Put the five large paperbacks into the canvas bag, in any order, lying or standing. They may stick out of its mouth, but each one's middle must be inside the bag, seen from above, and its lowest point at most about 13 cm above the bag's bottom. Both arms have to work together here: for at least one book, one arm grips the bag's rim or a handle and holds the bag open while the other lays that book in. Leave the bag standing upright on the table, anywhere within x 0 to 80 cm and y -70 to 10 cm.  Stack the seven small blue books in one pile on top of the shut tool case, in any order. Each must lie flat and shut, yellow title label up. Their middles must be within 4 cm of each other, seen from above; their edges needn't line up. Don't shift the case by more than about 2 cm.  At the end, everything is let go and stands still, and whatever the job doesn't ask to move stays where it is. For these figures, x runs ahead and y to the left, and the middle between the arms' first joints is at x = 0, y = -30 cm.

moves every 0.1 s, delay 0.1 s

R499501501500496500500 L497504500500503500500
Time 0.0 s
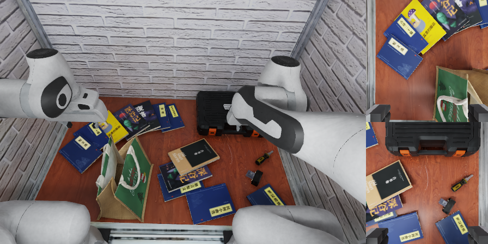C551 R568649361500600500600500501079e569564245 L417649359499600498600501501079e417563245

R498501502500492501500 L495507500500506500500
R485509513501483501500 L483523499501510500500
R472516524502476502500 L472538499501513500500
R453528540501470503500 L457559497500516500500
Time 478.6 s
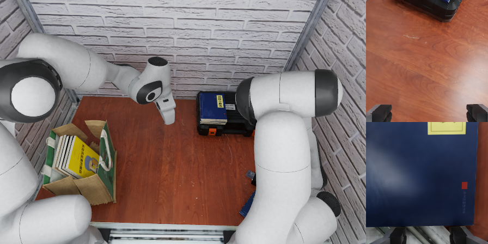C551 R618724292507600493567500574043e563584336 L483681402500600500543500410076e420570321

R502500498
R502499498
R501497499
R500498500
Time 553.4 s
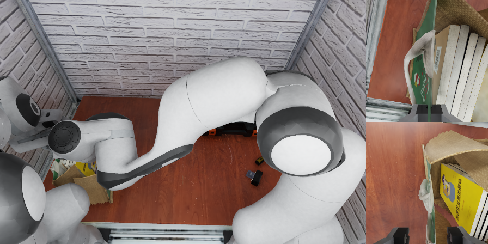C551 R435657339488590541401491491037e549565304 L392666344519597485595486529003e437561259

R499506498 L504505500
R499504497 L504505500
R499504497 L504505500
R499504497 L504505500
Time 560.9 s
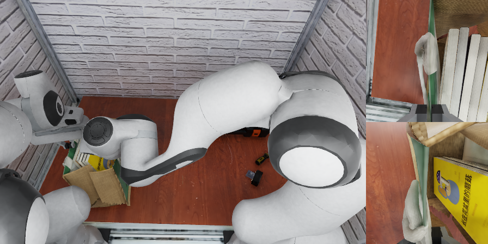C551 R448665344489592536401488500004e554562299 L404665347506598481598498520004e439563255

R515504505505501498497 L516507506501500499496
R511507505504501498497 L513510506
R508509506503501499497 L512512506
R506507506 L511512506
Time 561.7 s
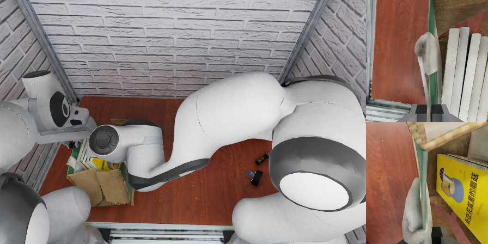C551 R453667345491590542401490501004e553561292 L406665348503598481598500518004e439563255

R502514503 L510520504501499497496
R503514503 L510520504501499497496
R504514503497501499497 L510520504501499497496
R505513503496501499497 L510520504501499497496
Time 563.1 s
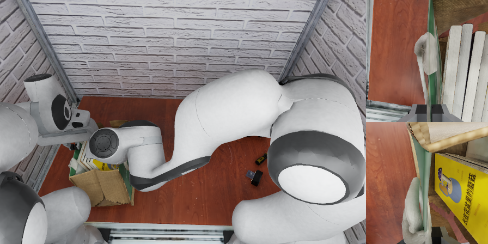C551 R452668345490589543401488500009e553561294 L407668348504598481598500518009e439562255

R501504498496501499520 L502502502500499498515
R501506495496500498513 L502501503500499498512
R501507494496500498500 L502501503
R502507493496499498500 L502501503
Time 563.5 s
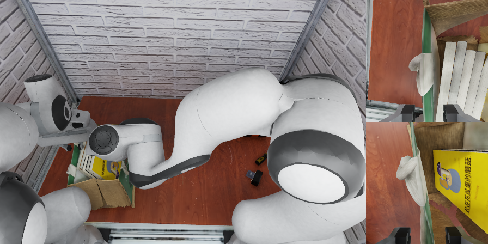C551 R452667346490589544401488502035e553561294 L407668347504598481598500518028e439562255

R501508493496499498500 L502501503
R501507494497499499500 L502501503
R501507496497499499500 L501501503
R501500496 L501496503
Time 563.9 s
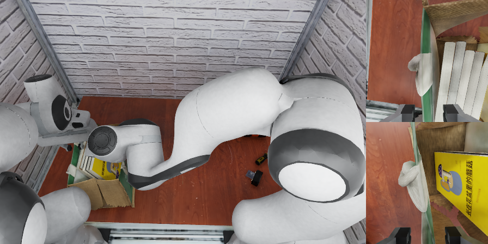C551 R452667345491590543401489502034e553561295 L407668347504598481598499518028e438562255

R502492497 L500490504
R503483495 L500476505
R503478498503500500500 L500477505
R506467500509500499500 L499466505
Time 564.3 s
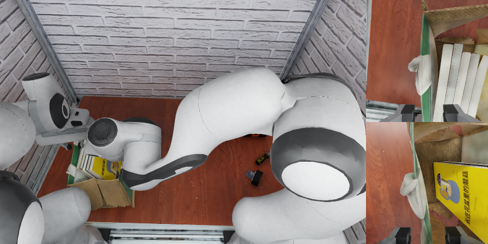C551 R452666342490594532401489502034e553561293 L408666348506598481598497519028e438562255

R520460503509501498507 L496462505500500501507
R532454504507502498507 L493457506500500502507
R544457508503502499515 L490462506501501503517
R550463511500502499512 L488468505501501504513
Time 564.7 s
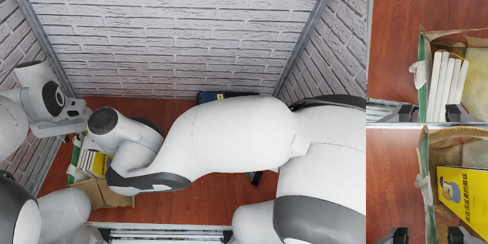C551 R456660342493596528400492502041e551560276 L408658352510598481598494520036e437562255

R549471511498502499507 L488476502500501505508
R549476510496502499511 L487479501499501505513
R549478509494502499511 L487481502499501505513
R545478507495502500507 L486482502499501505508
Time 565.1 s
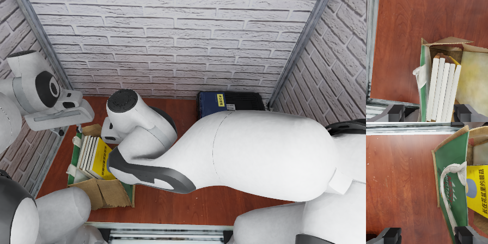C551 R469655345496598520400496503056e556559266 L407652354510598483598493520054e437562255

R545477507495502500511 L485482503498501505511
R543476506495502500511 L485483504498501505511
R540477504496502500507 L485484504498501504508
R531478502498502501500 L486487503497500504500
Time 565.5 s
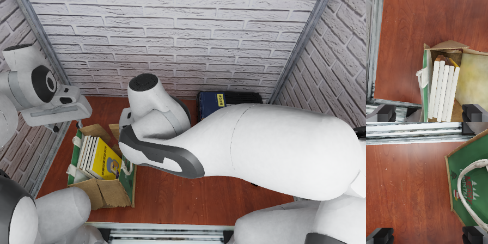C551 R482653349499600508400499504069e559559264 L405648356509598484598494519068e436562255

R526480501500502501507 L487489503497500504508
R522481499501502501507 L487491502497501504508
R520482499501501502506 L487492502497501504506
R518482499501501502500 L488492501497501504500
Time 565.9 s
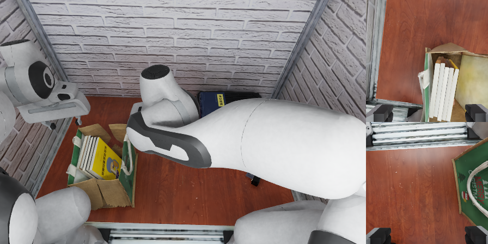C551 R489651350501600502400501505074e561559263 L404646357509598485598494519074e436562256

R516482499502501502500 L488492501497501504500
R514483499503502502500 L488492500497501504500
R513483499503502502500 L488492500497500503500
R513483499503502502500 L488493500497500503500
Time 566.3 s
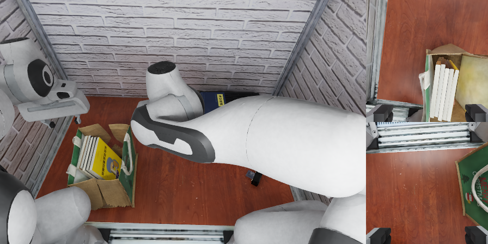C551 R492651351501600498400502505074e561559263 L404645358509598484598494519074e436562256

R514482499502502502500 L489493500497500504500
R511483499503502502500 L489494500497501504500
R508483499504501502500 L490494499497501504500
R505484498505501502500 L490495499497501504500
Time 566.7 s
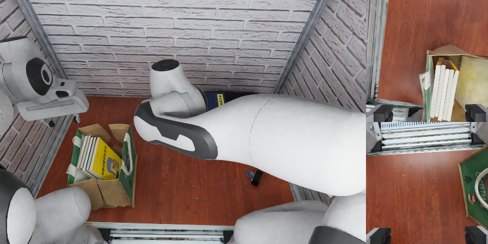C551 R495650351502600496400502505074e562559262 L403645359509598485598494519074e435561257

R504484498505501502500 L490495498497501504500
R504484498505502502500 L490495498497501504500
R504484498505502502500 L492495499497500503500
R504485498505502502500 L495497500
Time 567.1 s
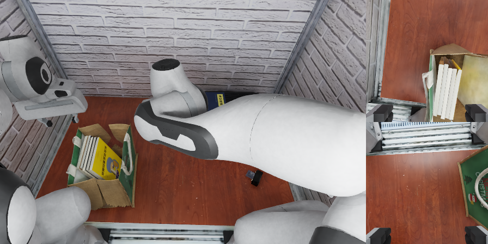C551 R495650351502600496400502505074e562559262 L402644358507598483598496519074e435561257

R504488497504501502500 L498499501
R503493497503501501500
R502498498 L502501500
L502501500
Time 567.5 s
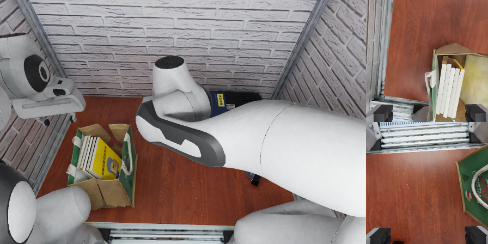C551 R496646350500600500400500506074e564560258 L400643358506598482598497519074e435561258

R499503502
R498503503
R497502503
R497502503
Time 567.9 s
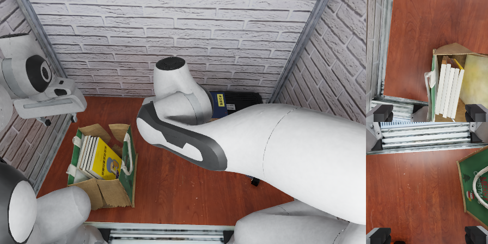C551 R497646350500600500400500506074e565560256 L401643358506598481598498519074e435561258

R497502503
R497502503
R497502503
R497502503
R498501502
R498500502
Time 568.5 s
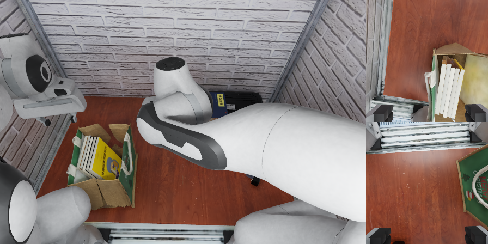C551 R497646350500600501400500506074e564560257 L401644358506598481598498519074e435561258

R498499502
R499498501
R499498501
hold
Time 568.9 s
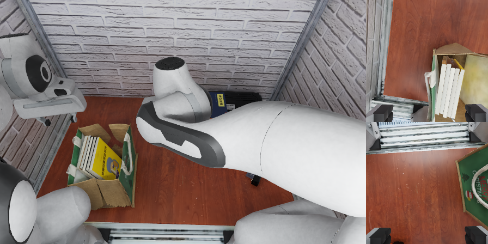C551 R496646350500600500400500506074e564560258 L401644358506598481598498519074e435561258

hold
hold
hold
hold
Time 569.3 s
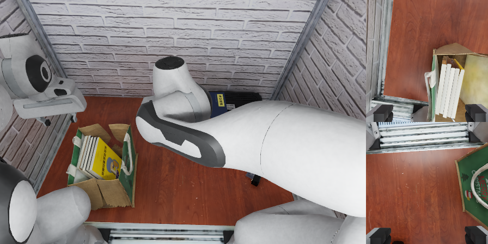C551 R496646351499600500400499506074e564560258 L401644358506598481598498519074e435561258

hold
hold
hold
hold
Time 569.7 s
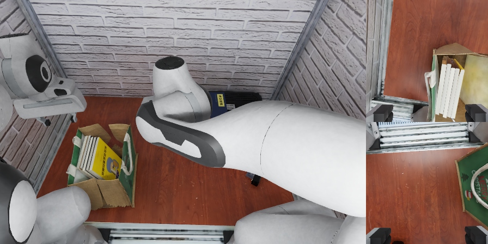C551 R496646351499600500400499506074e564560258 L401644358506598481598498519074e435561258

hold
hold
hold
hold
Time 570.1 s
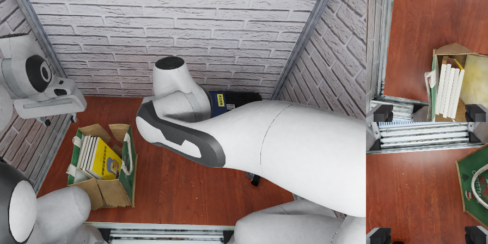C551 R496646350500600500400500507074e564560258 L401644358506598481598498519074e435561258

done
